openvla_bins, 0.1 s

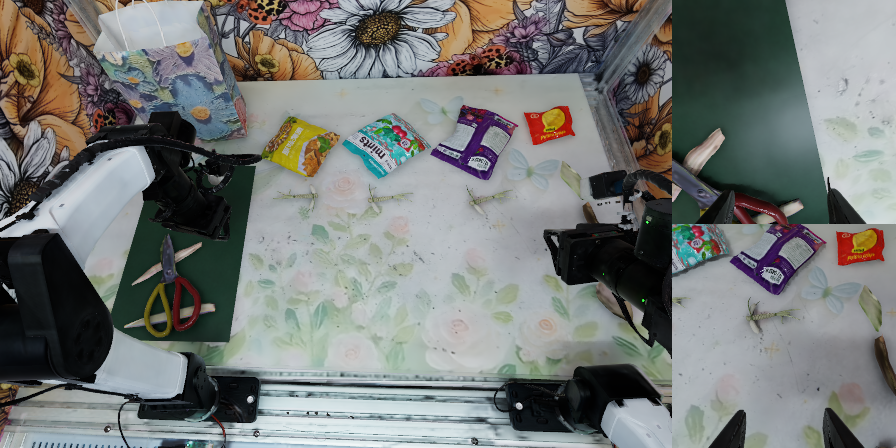R 349 15 576, -5 -35 93, 99 -13 0, 46. L -230 14 696, 11 47 88, 95 21 -23, 56. Camera 702, -6 -45 -89

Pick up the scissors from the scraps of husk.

128 128 128 128 128 128 125 120 133 126 124 122 116 153
